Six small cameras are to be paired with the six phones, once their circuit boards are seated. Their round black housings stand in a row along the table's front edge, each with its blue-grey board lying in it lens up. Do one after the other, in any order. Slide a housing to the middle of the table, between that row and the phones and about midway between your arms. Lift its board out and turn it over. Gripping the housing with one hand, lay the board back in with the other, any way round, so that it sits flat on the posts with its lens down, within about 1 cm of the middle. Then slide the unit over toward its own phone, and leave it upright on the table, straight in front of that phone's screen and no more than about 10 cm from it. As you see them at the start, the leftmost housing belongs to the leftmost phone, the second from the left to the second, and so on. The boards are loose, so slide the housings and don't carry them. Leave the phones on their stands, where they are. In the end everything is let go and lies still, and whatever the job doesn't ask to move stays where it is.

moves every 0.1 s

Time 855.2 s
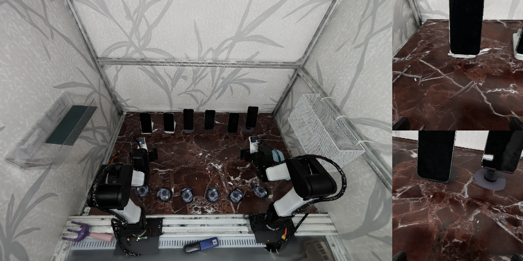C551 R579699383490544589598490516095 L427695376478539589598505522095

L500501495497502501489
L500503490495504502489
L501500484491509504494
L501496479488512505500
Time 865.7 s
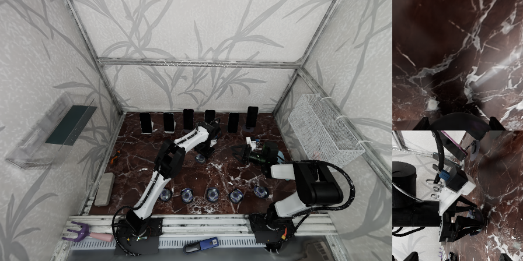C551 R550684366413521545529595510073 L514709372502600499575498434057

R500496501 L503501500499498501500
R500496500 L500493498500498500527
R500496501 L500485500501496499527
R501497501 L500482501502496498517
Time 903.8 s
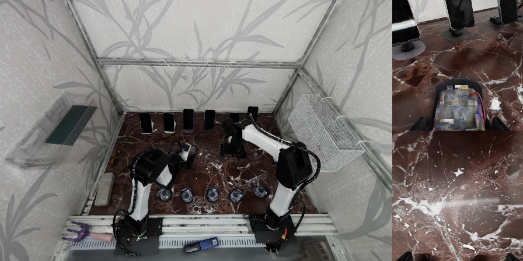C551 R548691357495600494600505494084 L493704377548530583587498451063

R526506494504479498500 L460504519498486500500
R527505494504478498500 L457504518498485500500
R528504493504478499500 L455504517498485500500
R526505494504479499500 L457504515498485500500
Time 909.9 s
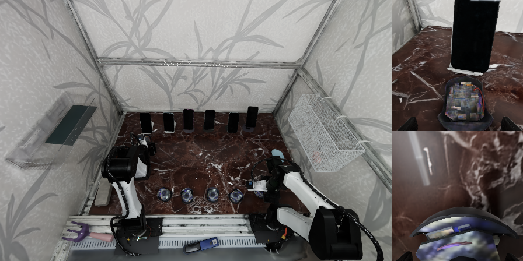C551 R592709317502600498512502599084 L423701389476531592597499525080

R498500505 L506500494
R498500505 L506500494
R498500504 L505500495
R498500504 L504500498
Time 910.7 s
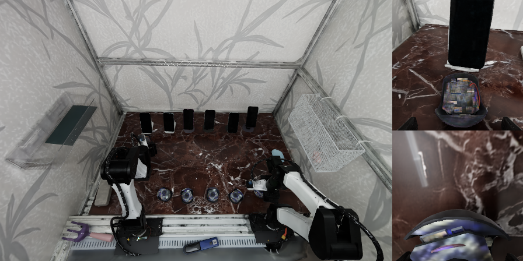C551 R591709318502600499512500599084 L425701387477532592597499524080

hold
hold
R500500500500500500468 L507498498499502497492
R500500500500500500468 L515496496499505494492
R499497504502500500481 L527490490497508488495
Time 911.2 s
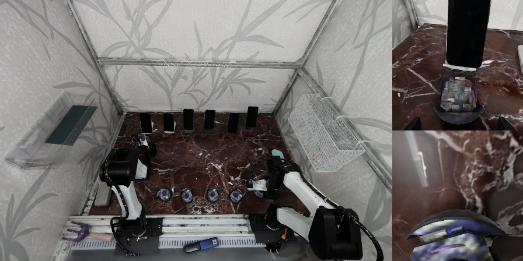C551 R591709318502600499512500599057 L426699386479533592597498523073

R498494507503500500495 L535488485495511483500
R498494508503500500495 L531492486495509485500
R497494509503501500495 L532496484493510483500
R496493510503501500505 L535503481489510482500
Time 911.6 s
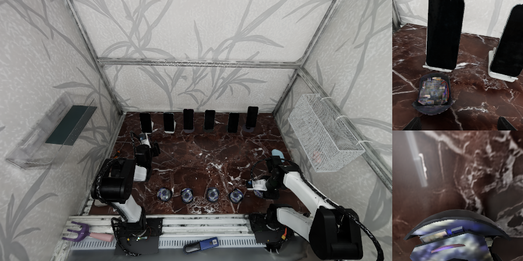C551 R591709318501600500512500599057 L434692383490534593598487515072

R496494510503502500500 L533504481489510483500
R490493515503504500500 L536495484491511482500
R484493520503506500500 L536494485491511481500
R482493522503507501500 L534494486491510482500
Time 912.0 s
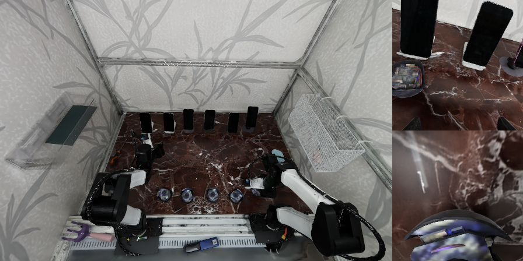C551 R587709320501600499511501599057 L445688378507540591595471506072

R477493527503510501500 L531492489492510482500
R471494531503513501500 L527492491492510481500
R468495532503513501500 L524491494493510482500
R466495533504515501500 L521491495494510482500
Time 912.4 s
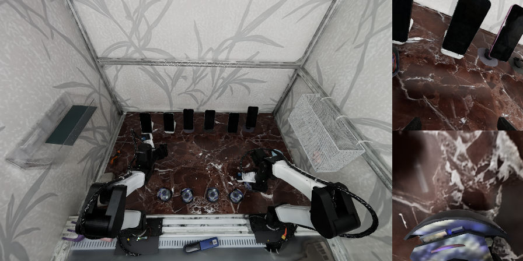C551 R580708326501600498516502599057 L452686374519544588591458501072

R465495533504516502500 L517492496494510481500
R464495533504516502500 L514493497494510482500
R463496532503516502500 L513493498494510481500
R461496532503516502500 L515493498494511481500
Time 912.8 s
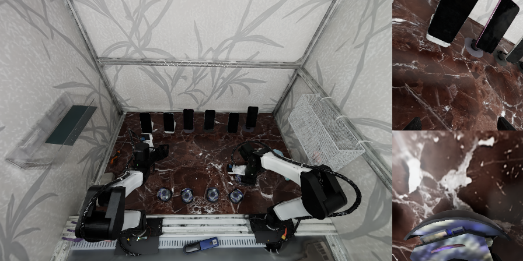C551 R568708336501600498528501596057 L456686371535545582582442497072

R461496530503515502500 L517494498495512481500
R460496528502516501500 L517492498495513481500
R459496526501516500500 L518491498496513480500
R464497521500514500500 L516488500498512482500
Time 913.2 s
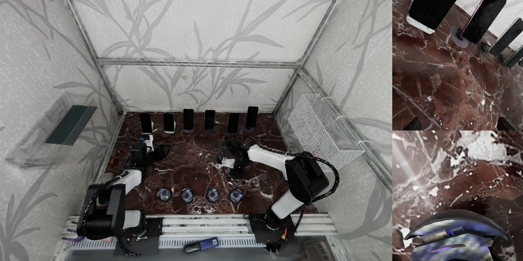C551 R554708344500600499538501592057 L460686369550543575570429494072

R465497520500514500500 L516488499498512482500
R466497519500514499500 L515487500498512482500
R464498519500514499500 L515486500498512482500
R462498519500514500500 L516487498498512481500
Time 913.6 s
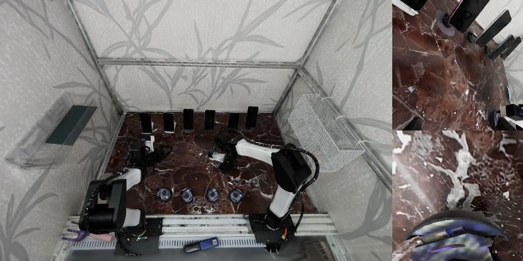C551 R542708351499600499548501588057 L464686367563538568558419492072

R462498518500514499500 L518489496497513481500
R464498517499513499500 L517490494497512482500
R462499517499513499500 L517493492496513482500
R463499516499513499500 L516494490495512482500
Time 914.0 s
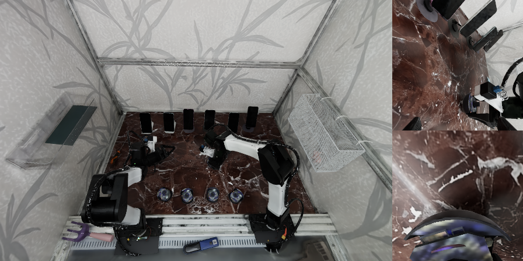C551 R530708357499600499556501583057 L469684366575530560543410491072

R465499514499513499500 L514498489495512482500
R464500513499512499500 L510497491495509485500
R463500512499512498500 L506494495497506488500
R469500510499511498500 L503492498499504492500
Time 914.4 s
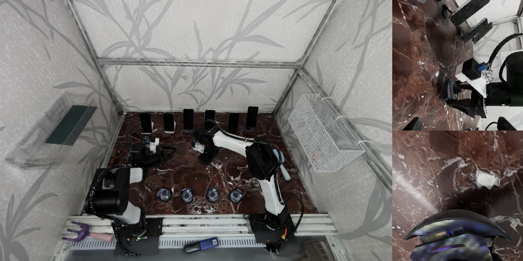C551 R517708362498600499564502577057 L472684364581523553531405493072

R478501506499509498500 L501494499500503494500
R495501503499507498500 L500498499499503496500
R506501503499505498500 L499500499499502497500
R503494502501503499528 L499502499499502498500
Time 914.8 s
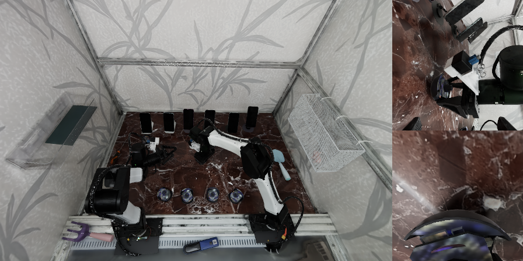C551 R513708363498600499567502574062 L472683363583521552528404493072

R497487500502503500528
R497484500503503501518
R497481502503503502500
R497478503506502505500
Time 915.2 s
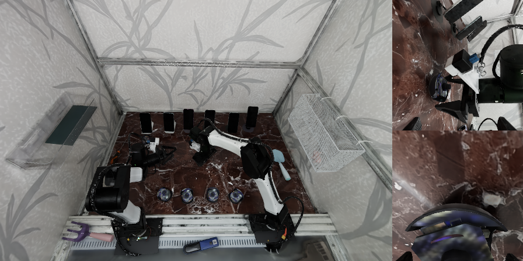C551 R513708363499600498569502573084 L472683363584520551527404493072

R496474503508501508500
R494471505513501513500
R490471508516500517500
R488476514518496520500
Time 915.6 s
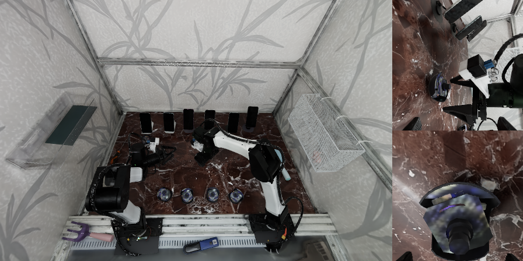C551 R515704361491599505568503573084 L472683363584520551527404493072

R487479520518493521500
R485487521516486519482
R486490521515482517482
R487490519512485513490
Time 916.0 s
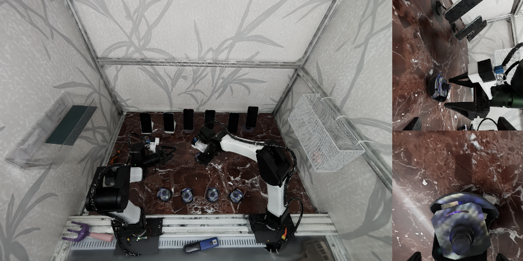C551 R513704363476596511558505581067 L472683363584520551527404493072

R487491515511483512500
R487490513511482512500
R490490511510485511500
R493489511510487509500
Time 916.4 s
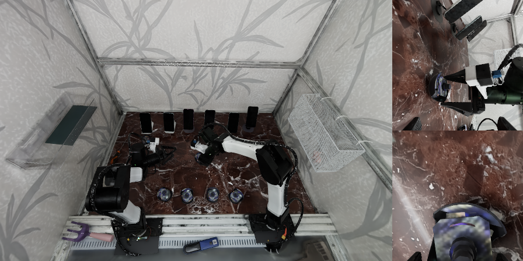C551 R512706364468594511546506588067 L472683363584520551527404493072

R494486514510490508500
R494485513509493506500
R495485511508496505500
R496486509506498504500
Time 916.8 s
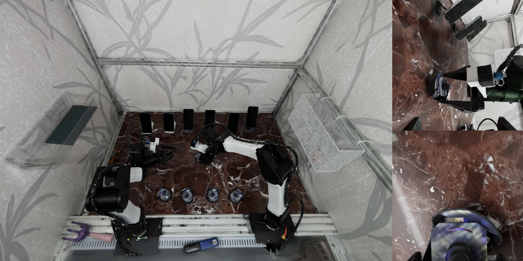C551 R511706365464593512538503592067 L472683363584520551527404493072

R496486508506499504500
R497486507505500504500
R497486507505500504500
R497488506504500504500
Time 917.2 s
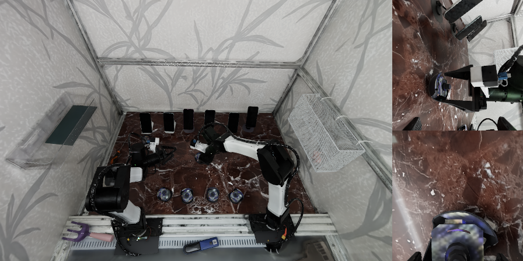C551 R511704366462592514537501593067 L472683363584520551527404493072

R498492505503500503500
R500497503
R501501500
R501502499
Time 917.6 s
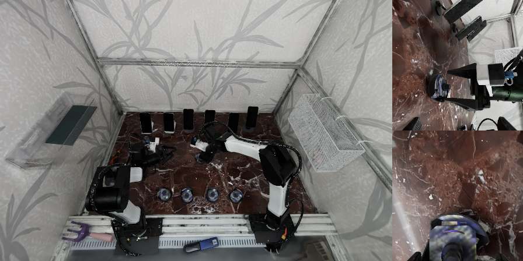C551 R510702367460590516537500593067 L472683363584520551527404493072

hold
hold
hold
R498501498500500500466
R496502497499500499466
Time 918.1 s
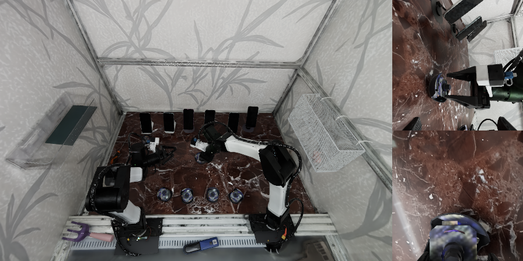C551 R510703367460590516537500593043 L472683363584520551527404493072

R496502497499500500481
R497501498
R497501499
R497501499
R497501499500501499476
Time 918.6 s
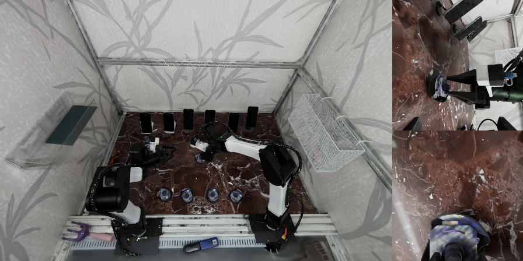C551 R510703367460590516537500593028 L472683363584520551527404493072

R497501499500501500476
R498501499500501500487
R498501499500500499491
R498501500500500499491
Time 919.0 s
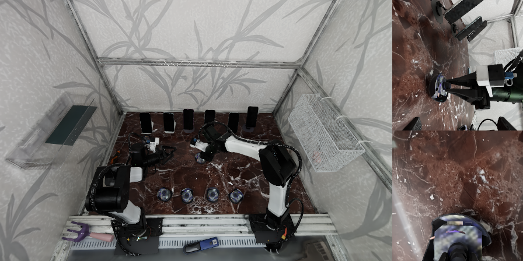C551 R510703367460590515538501593019 L472683363584520551527404493072

R498501500500500499491
R500501502
R501501502
R501501502
R501501502
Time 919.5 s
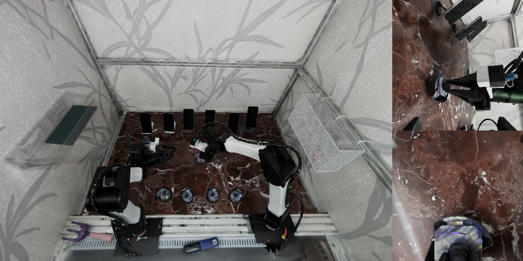C551 R510702367460590516538500593019 L472683363584520551527404493072

R501501501
R501502500
R501504499
R501503500
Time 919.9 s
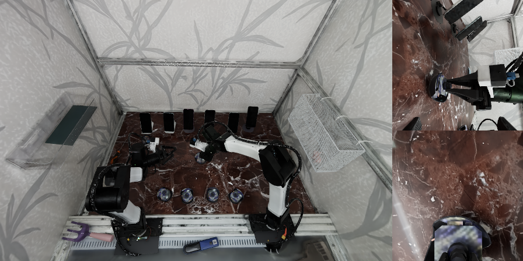C551 R510702367460590516538500593019 L472683363584520551527404493072

R501503500
R501502500
hold
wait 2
R501494502499501502490
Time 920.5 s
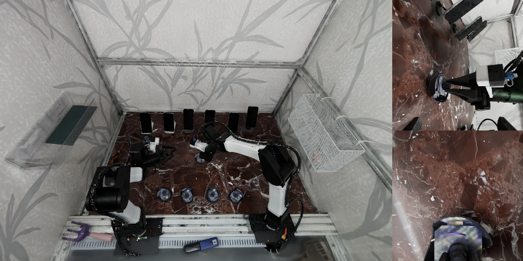C551 R510703367461591516538500593019 L472683363584520551527404493072

R503487504498503504490
R501478504494504509490
R500471505492506513490
R500469502488507517490
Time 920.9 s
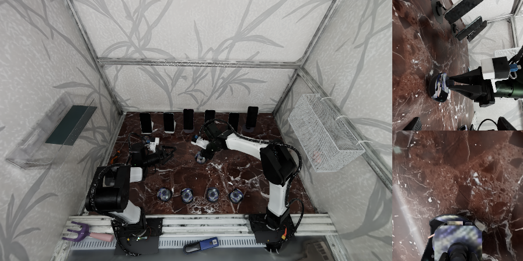C551 R511700369457589513542507590019 L472683363584520551527404493072

R499470497486508519490
R500473493484508521490
R501475491483508522490
R502474491483508523490
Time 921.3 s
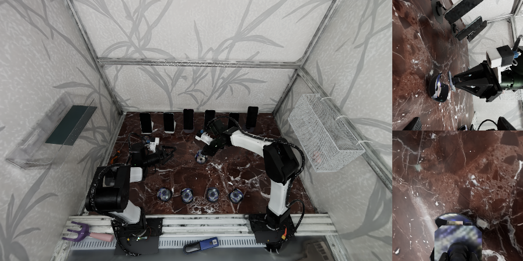C551 R512697369444583504548528583019 L472683363584520551527404493072

R502474491483508524490
R500472493483508525490
R498469494484508525490
R498468494485508526490
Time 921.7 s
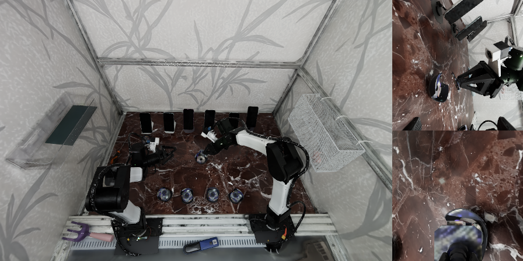C551 R514694369430572497550552569019 L472683363584520551527404493072

R499467494485508526490
R499468494485508526490
R498467496485508526490
R497469496486508526490 L503495503502501500500
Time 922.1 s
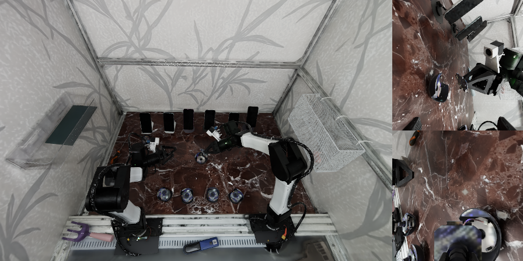C551 R515692368419558494546570554019 L472683363584520551527404493072

R496470497486508526490 L505490505503502500500
R494474496486508526490 L511491505503504498500
R493477496486507525490 L516495503501505497500
R492478497486507525490 L529499502498510494500
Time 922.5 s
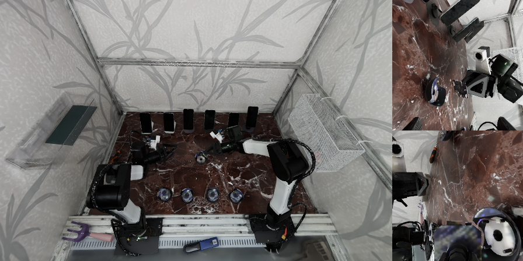C551 R514691367408538496535588531019 L474682365585518550526404491072

R493478499487507524490 L540498502497514491500
R495480500491504519490 L535494503499512491500
R497484501492505518490 L537491501499513489500
R499484502492506517490 L539489500499515488500
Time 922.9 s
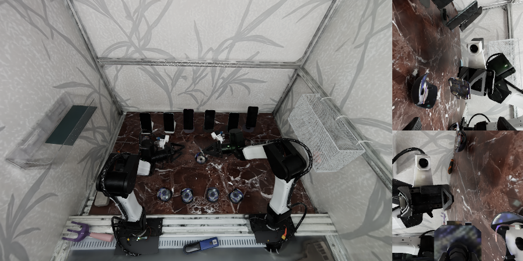C551 R512688367402522500522596516019 L485684367591514539517402494072

R501487500493506516490 L539489501500515488500
R501486501493506516490 L542489499499516488500
R502483502494507516490 L539489498499515489500
R502483502496507515490 L537489498499514489500
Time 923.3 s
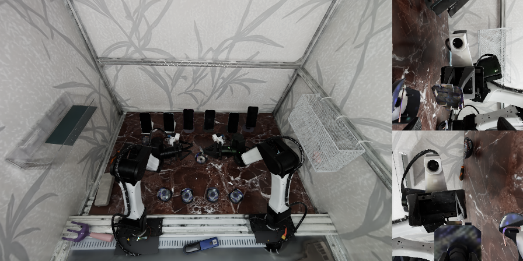C551 R512689368401511504512599504019 L496684369596506527508400495072

R502481500498505512490 L531490498500510491500
R502480499501504510490 L525491498500507493500
R502481497503502508490 L520491499500504495500
R502486496503502506490 L517493500500503496500
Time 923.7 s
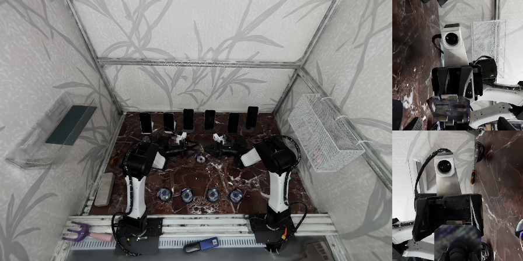C551 R512685369400503508502600499019 L504683370598500519500400496072

R502491495503501505490 L513496500500501497500
R503494495503501503490 L511500498499501498500
R503496495503501502490 L511501497
R503497495503501502490 L511502497498501499500
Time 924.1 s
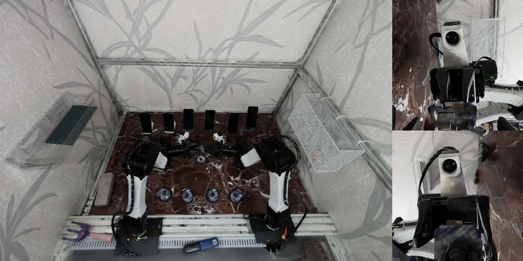C551 R512683369400500508500600499019 L508682370598498517499400496072

R502497495503501502490 L512502497
R503497496503501501490 L511503497
R503499496 L508502498
R502498497 L506501498
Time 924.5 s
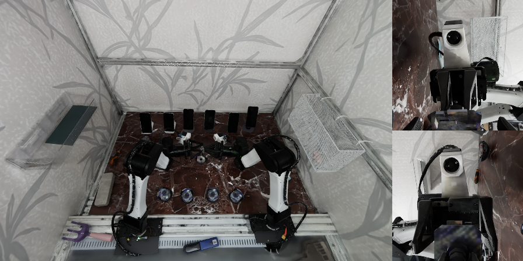C551 R513683368400499508499600499019 L510683370599498517499400497072

R501496499503500501490 L504500499
R500496500 L504500499
R500497500 L504500499
L504500498
